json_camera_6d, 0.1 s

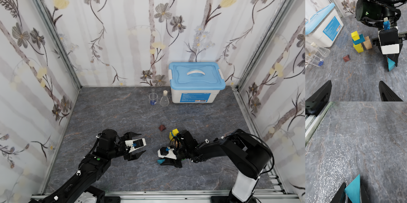R 52 313 883, -80 47 37, -12 -74 67, 20. L -55 197 807, 78 -9 62, 28 94 -21, 75. Camera 905, 0 -63 -77
{"right": {"position": [0.052, 0.313, 0.883], "rotation": [-0.583, -0.491, -0.648, -0.120, -0.736, 0.666], "gripper": 0.020}, "left": {"position": [-0.055, 0.197, 0.807], "rotation": [0.563, -0.335, -0.755, 0.275, 0.938, -0.211], "gripper": 0.075}}

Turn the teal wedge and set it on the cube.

{"right": {"position": [0.051, 0.286, 0.857], "rotation": [-0.593, -0.528, -0.608, -0.104, -0.699, 0.708], "gripper": 0.013}, "left": {"position": [-0.055, 0.197, 0.806], "rotation": [0.562, -0.335, -0.756, 0.274, 0.938, -0.212], "gripper": 0.076}}
